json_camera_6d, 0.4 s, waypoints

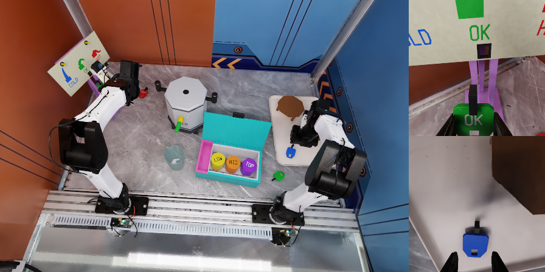R 398 27 945, 2 34 94, 95 28 -12, 32. L -403 -194 885, -79 -19 58, 50 -74 45, 37. Camera 913, 2 -46 -89
{"right": {"position": [0.398, 0.027, 0.945], "rotation": [0.304, -0.898, 0.317, 0.952, 0.280, -0.121], "gripper": 0.032}, "left": {"position": [-0.403, -0.194, 0.885], "rotation": [-0.345, -0.648, -0.679, 0.503, -0.738, 0.449], "gripper": 0.037}}

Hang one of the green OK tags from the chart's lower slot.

{"right": {"position": [0.398, 0.026, 0.945], "rotation": [0.304, -0.899, 0.317, 0.953, 0.279, -0.121], "gripper": 0.032}, "left": {"position": [-0.412, -0.218, 0.883], "rotation": [-0.310, -0.587, -0.748, 0.458, -0.781, 0.424], "gripper": 0.033}}
